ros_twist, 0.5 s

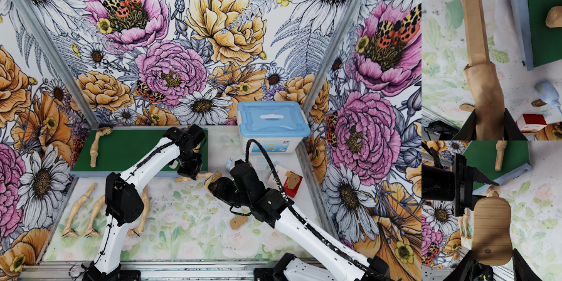R 245 -68 224, 49 61 -62, -9 -68 -73, 43. L 353 10 139, -2 -21 -98, 93 -36 6, 29. Camera -104 -49 901, 65 -1 -76, -1 -100 0

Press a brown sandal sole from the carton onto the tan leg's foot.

right_twist: {linear: {x: 0.016, y: 0.021, z: -0.031}, angular: {x: -0.01, y: 0.03, z: 0.00}}
right_gripper: {position: 0.040}
left_twist: {linear: {x: 0.000, y: -0.001, z: 0.000}, angular: {x: 0.00, y: 0.00, z: -0.01}}
left_gripper: {position: 0.000}
